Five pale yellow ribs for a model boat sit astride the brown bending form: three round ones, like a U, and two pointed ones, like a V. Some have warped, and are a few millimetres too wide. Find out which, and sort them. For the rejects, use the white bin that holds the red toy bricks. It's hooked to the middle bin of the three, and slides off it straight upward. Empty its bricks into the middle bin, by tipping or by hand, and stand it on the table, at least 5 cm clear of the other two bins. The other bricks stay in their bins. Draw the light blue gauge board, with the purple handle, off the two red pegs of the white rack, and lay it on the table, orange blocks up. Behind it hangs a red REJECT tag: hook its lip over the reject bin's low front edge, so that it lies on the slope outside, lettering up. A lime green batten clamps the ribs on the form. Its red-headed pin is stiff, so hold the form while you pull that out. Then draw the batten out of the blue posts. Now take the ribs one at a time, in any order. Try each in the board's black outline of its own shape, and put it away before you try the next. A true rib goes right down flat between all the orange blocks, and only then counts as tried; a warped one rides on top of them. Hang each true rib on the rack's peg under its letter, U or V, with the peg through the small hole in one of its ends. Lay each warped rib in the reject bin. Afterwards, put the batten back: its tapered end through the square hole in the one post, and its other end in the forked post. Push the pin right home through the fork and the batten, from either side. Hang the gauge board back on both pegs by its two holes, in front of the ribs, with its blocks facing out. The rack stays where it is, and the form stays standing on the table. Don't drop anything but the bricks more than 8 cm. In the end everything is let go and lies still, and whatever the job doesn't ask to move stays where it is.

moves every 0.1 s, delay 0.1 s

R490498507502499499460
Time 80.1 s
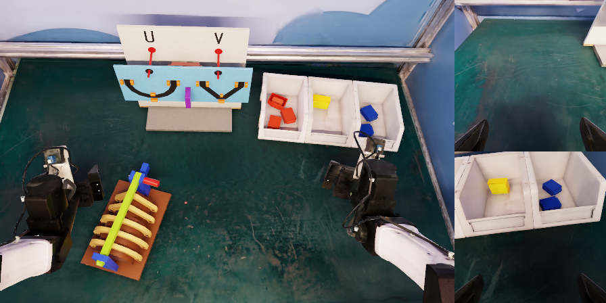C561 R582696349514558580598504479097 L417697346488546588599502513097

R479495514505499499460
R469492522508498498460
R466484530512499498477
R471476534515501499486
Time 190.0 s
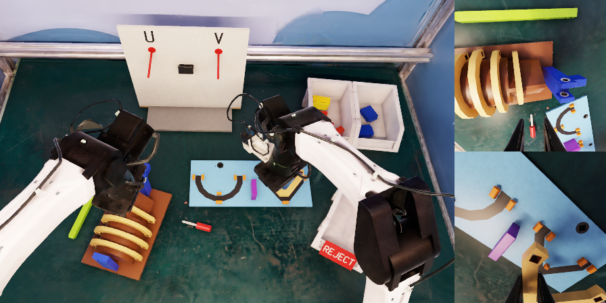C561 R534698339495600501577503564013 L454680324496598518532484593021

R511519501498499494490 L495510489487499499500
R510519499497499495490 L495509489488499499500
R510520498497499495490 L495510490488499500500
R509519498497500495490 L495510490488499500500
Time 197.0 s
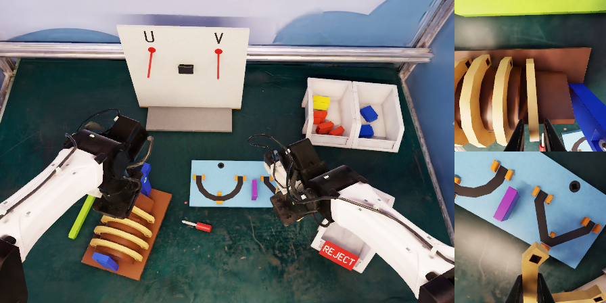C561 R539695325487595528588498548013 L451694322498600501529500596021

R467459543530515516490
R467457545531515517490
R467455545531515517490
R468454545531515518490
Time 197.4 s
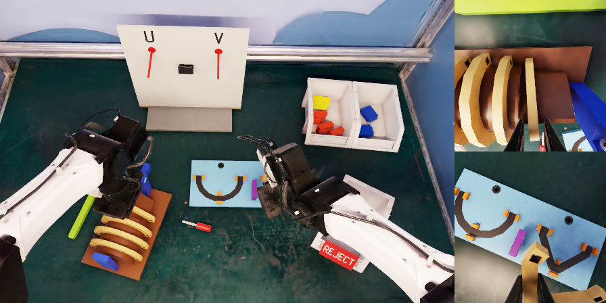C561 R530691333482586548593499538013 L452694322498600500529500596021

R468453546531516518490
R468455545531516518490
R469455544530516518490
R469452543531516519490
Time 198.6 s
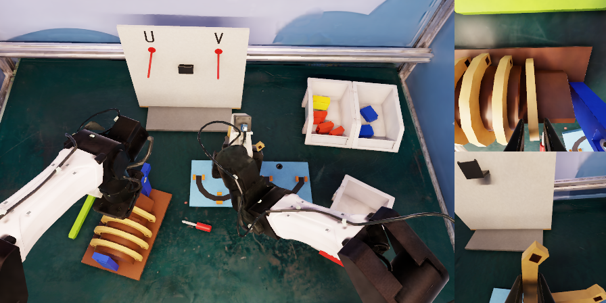C561 R505680362488535593599514507013 L452694322498600500529500596021

R475435531531514521490
R484436523527512519490
R490439520523510517490
R494445518520508515490
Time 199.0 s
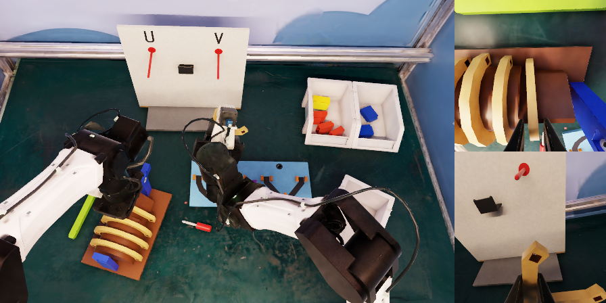C561 R499676369494518598597522502013 L452694322498600500529500596021

R494450519517507513490
R496457513514505511490
R498461511512504509490
R500462510510503508490
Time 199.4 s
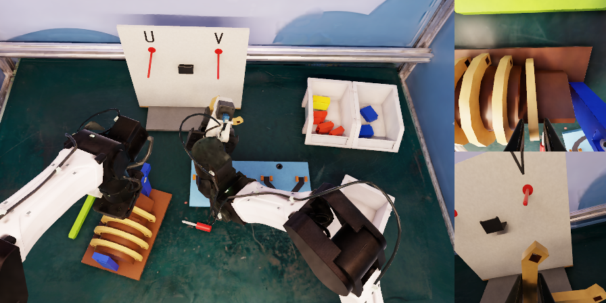C561 R497672373497510599596527500013 L452694322498600500529500596021

R500463512510503508490
R500465513509502508490
R500466514509502507490
R499467514508502507490
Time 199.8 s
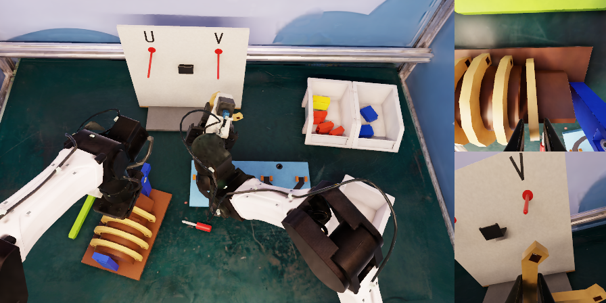C561 R497670376499508600596529499013 L452694322498600500529500596021

R498467510508501507490
R498468507508500506490
R498470504507500506490
R498470504507500506490
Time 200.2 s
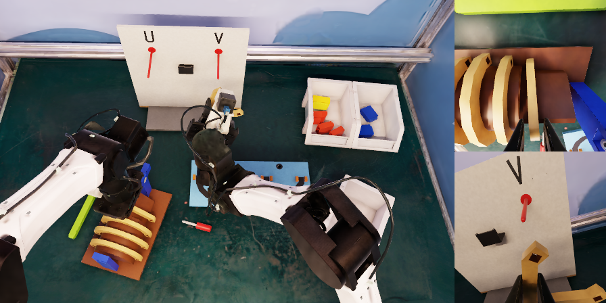C561 R498670378500507600596529498013 L452694322498600500529500596021

R498470504507500506490
R498470504507501506490
R498473503507500505490
R500478502506500504490
R501486500504500503490
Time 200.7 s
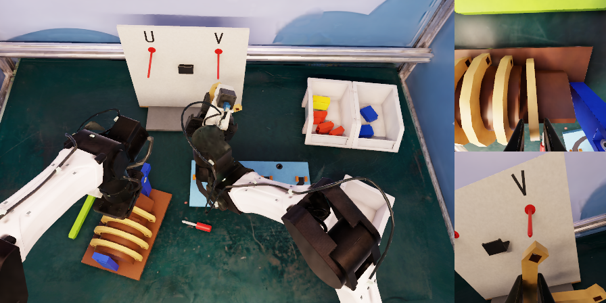C561 R497666379500504600595532499013 L452694322498600500529500596021

R501490500502500502490
R500492500
R500493499
R500494499
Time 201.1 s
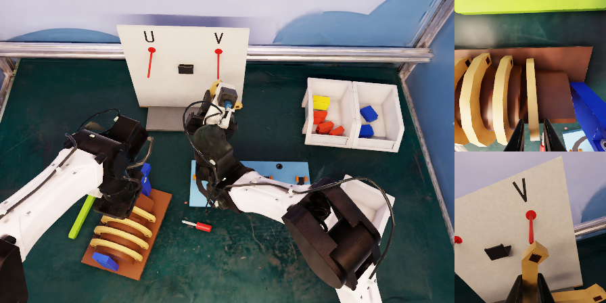C561 R497664379500502600594533499013 L452694322498600500529500596021

R500495499
R500495499
R500495499
R500495499
R500496499
R500498499
hold
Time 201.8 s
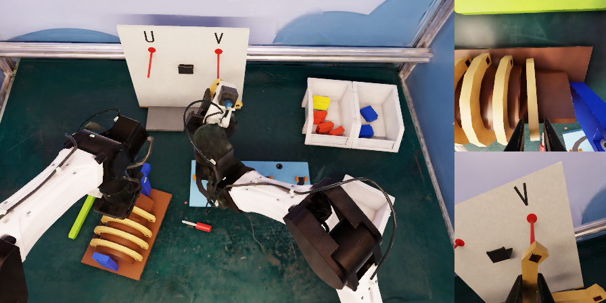C561 R497663379500501600594534500013 L452694322498600500529500596021

hold
R500502500
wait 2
R500502500
R499502500
R499502501
R499502502
R500502502
R500502503
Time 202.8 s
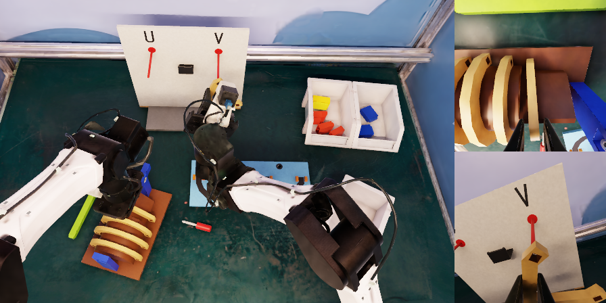C561 R497662379500501600594534500013 L452694322498600500529500596021

R499502503
R500502503
R500503503
R500504503
R500504503
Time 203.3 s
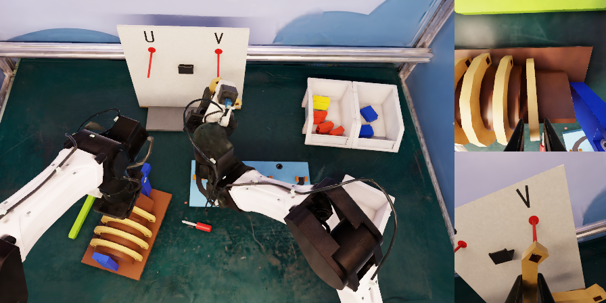C561 R497662379499501600594534500013 L452694322498600500529500596021

R500504502
R500506502
R500507501
R500506501
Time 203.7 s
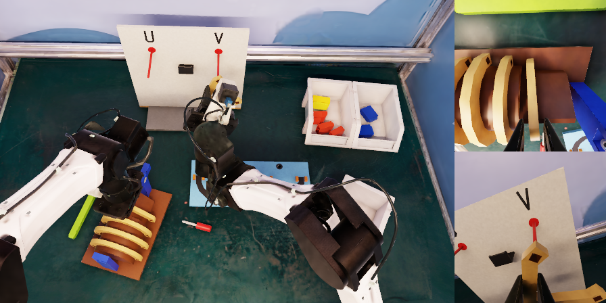C561 R497661380500501600594535500013 L452694322498600500529500596021

R500506501
R499506501
R499506500
R499506500
R499505500
R499504500
R500502500
hold
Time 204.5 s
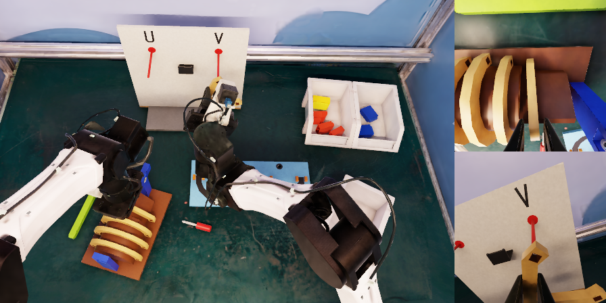C561 R497662380500501600594534500013 L452694322498600500529500596021

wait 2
R500500501
R500500502
R500500503
R500500503
R500500504
R500500504
R500499505
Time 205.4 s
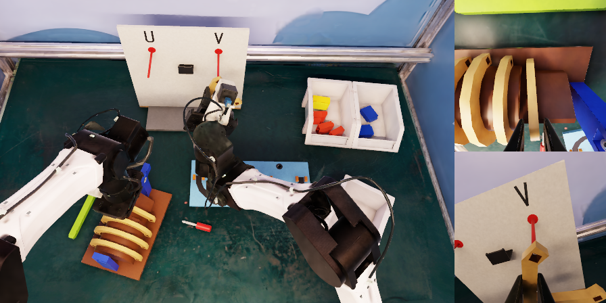C561 R497663381500501600594534500013 L452694322498600500529500596021

R501499506
R501499508
R501499509
R500500509
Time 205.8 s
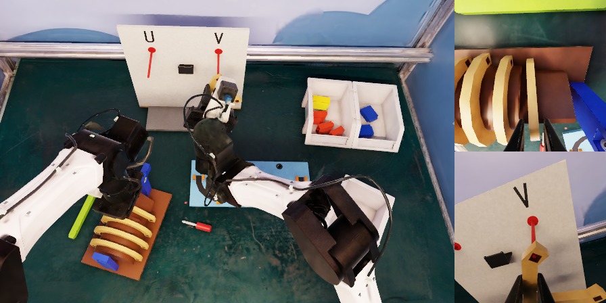C561 R497663383500501600594534500013 L452694322498600500529500596021

R500500509
R500500509
R500500508
R500500508
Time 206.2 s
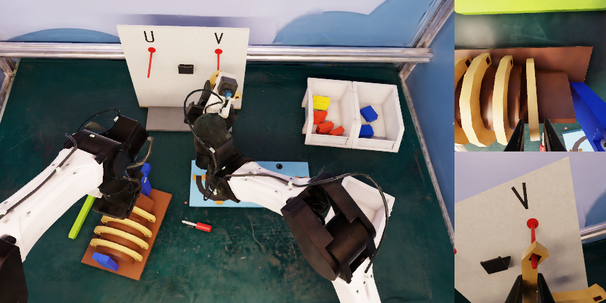C561 R497663385500501600594534500013 L452694322498600500529500596021

R500500509
R500500509
R500500509
R500500509
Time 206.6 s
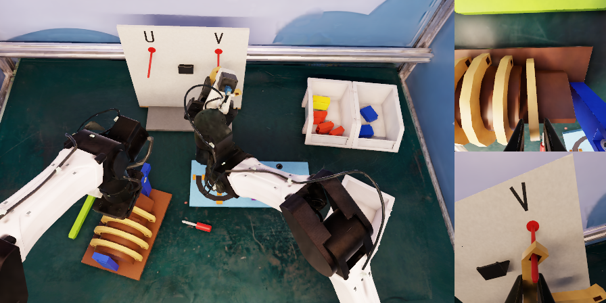C561 R497663388500501600594534500013 L452694322498600500529500596021

R500500508
R500500509
R500500509
R500500509501500501490
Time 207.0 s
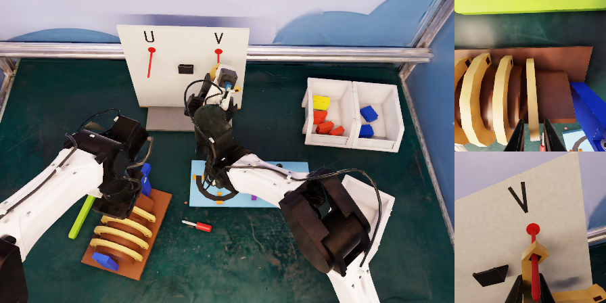C561 R497663390500501600594534500013 L452694322498600500529500596021

R501500509
R501500509
R501499508
R501499506
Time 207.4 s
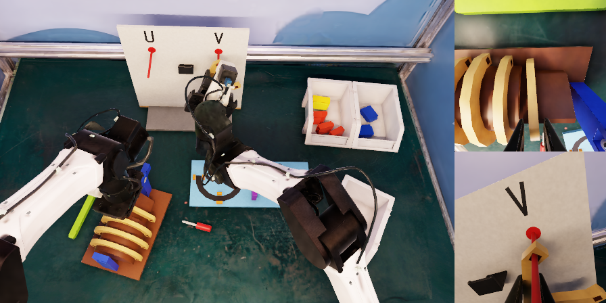C561 R497663393500501600594535500013 L452694322498600500529500596021

R501500503
hold
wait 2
R500500501500501500522 L500489500500498500500
R500500501500501500522 L500479500500496499500
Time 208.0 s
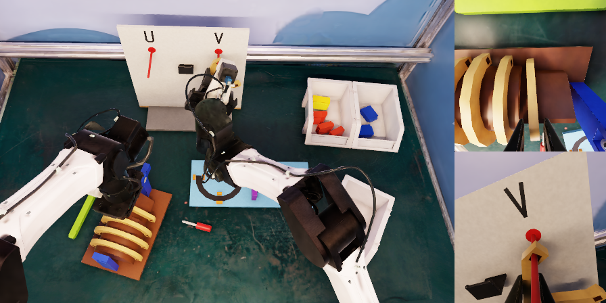C561 R497663394499500600594535500015 L451694322498600500529501596021

R501500501500501500518 L500470501501494499500
L501463503502493498500
R500500489 L500471501501494498500
R498500478499500500500 L499480499501495499500
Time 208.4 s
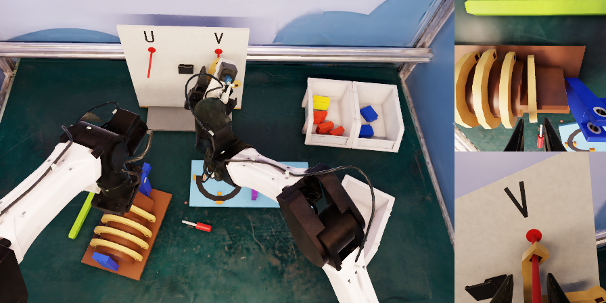C561 R497663394499500600594535500033 L452687323498600499525501597021

R498501469 L499487498501497499500
R498492466 L500489499502498498500
R497475468505500504500 L501489501503498498500
R499464475508500506500 L502489502503498498500
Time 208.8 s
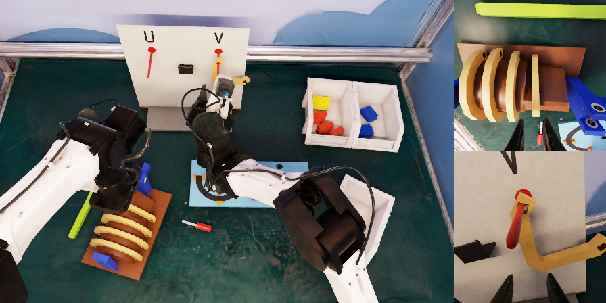C561 R496672388499508600596530499033 L451687322497600498524503597021

R502465479508501506500 L501490502503498498500
R504471482506501505500 L502492503502499498500
R503475482505501504500 L501496502
R501476481505501503500 L501499501
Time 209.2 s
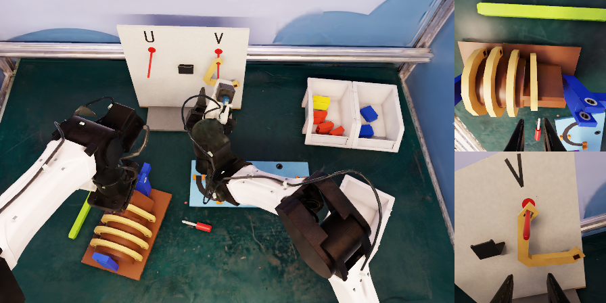C561 R496669384499505600595532499033 L451684322499600500522500597021

R500475481505500504500
R501475481505500504500
R501475483505500504500
R502475486505501504500
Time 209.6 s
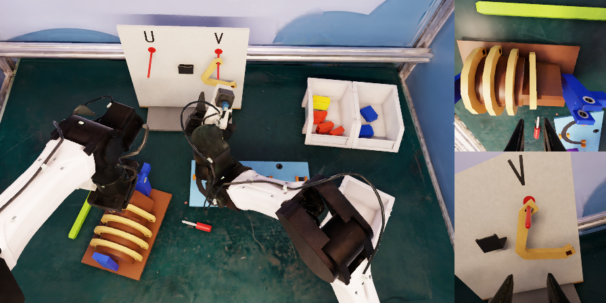C561 R496669381499505600595532499033 L451684322499600500522500598021

R501475488504501504500
R502477489504500503500
R502477490504500503500
R502478490504500503500
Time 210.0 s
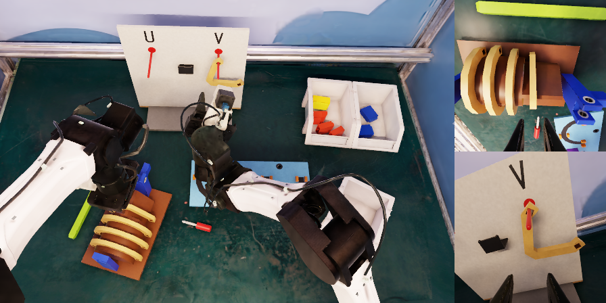C561 R496669380500504600595532499033 L451684322499600500522500598021

R501479491504500503500
R500480492504500503500
R500486495503500502500
R501496498
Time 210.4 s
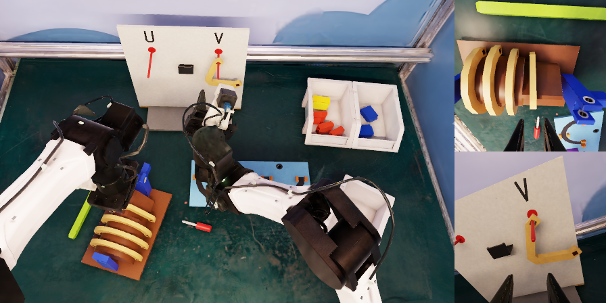C561 R496662378499500600593536500033 L451684322499600500522500598021

R501503500
R500505501
R500504501
R500504501
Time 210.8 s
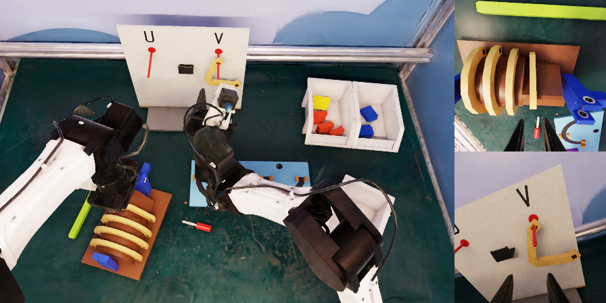C561 R497662378500500600593536500033 L451684322499600500522500598021

R500504501
R500504501
R500504501
R500503501
R499503501
R499503500
R499503500
R500503501
R500503501
R499503500
R499503500
R499503500
R500503501 L500508500
R500503500 L500515500
R500503500 L499519500
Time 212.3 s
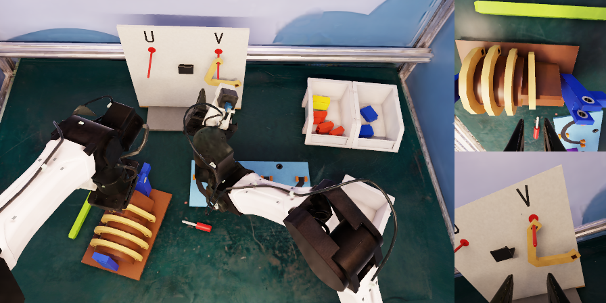C561 R497662378500500600594535500033 L451685322499600500522500598021

R499503500 L500515500
R500503500 L500513502
R500502500 L500512502
R500502501 L500513501
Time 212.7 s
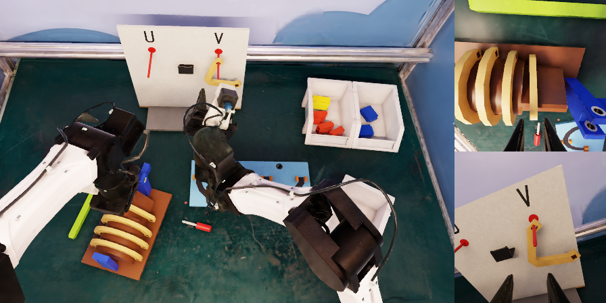C561 R497662378500500600594535500033 L451689322499600501522500598021

R500502500 L500514500
R500502500 L500514500
L500515500
L500512500
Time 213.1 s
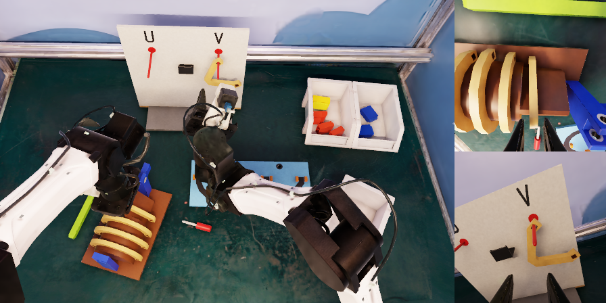C561 R497662378500500600594535500033 L451691322500600501522499598021

L500510500
L500508499
L500507499
L500507498
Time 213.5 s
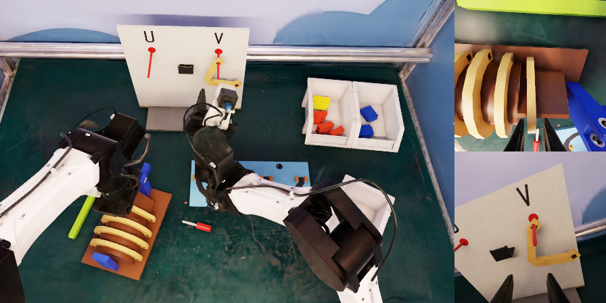C561 R497662378500500600594535500033 L452692323500600502522498598021

L499507498
L500506498
L500503498
hold
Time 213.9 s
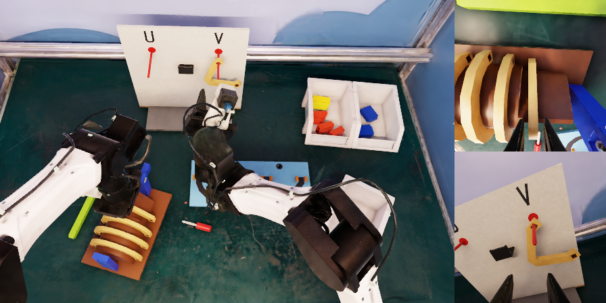C561 R497663378500501600594535500033 L451694322499600500522500598021

hold
hold
R498501496496497500500 L500500500500500499479
R496502491493493500500 L500500500500500499479
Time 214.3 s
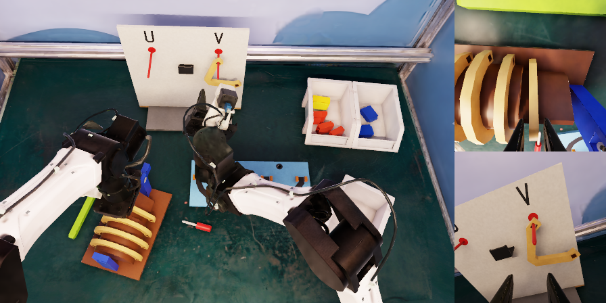C561 R497663378500501600594534500034 L451694322499600500522500598014

R492501484487488501500 L500500500500500499493
R489491479485484503500 L500499500500500500493
R488479476484482506500 L500485500500500500493
R488477475484481507500 L500470499
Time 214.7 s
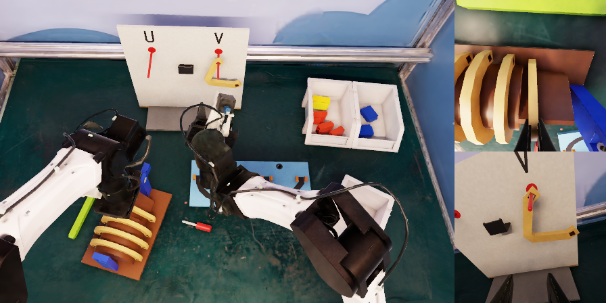C561 R495668373489518598595532505034 L451694322499600500522500598008

R488486476483481506500 L501456497502501500493
R488495477483482504500 L502447496505502500493
R490498478484484503500 L501446491506503501493
R491495477483484503500 L501452484512506503493
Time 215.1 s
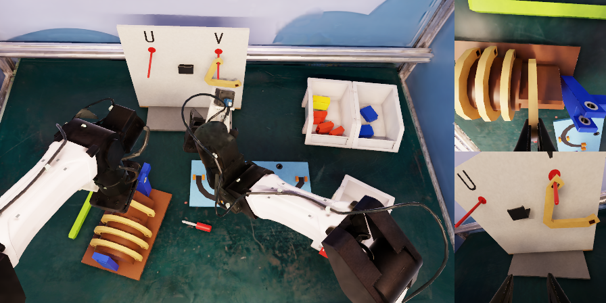C561 R491668367473532591592535515034 L452685323500600502522499597008

R492489475483483504500 L502460478518508505493
R491483474482482505500 L502466475522510506493
R488477474482481506500 L500470477525509506493
R487474474482480507500 L501472485527508506493
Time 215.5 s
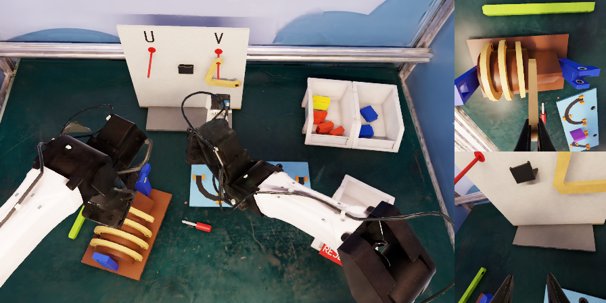C561 R489673360460550577590538522034 L454673314498599516533485593008

R487475472482480507500 L503474489528507506493
R488478470482480506500 L506480496529506505493
R487479469481480506500 L508485501530506505493
R487478469481479506500 L513493509531505504493
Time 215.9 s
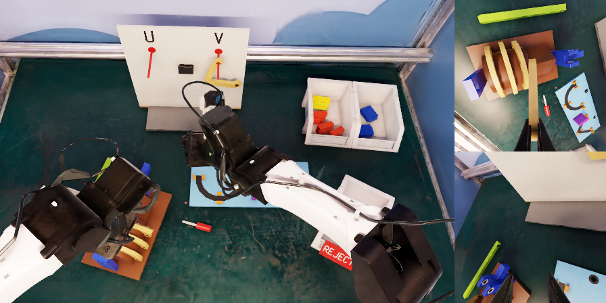C561 R485673352446565554584546529034 L456669305496591541548466581008

R487480469481479506500 L518497516532505503493
R489486468480479505500 L522501523533505502493
R489495467479478503500 L525502526534505501493
R489500466477478502500 L529501527535506499493
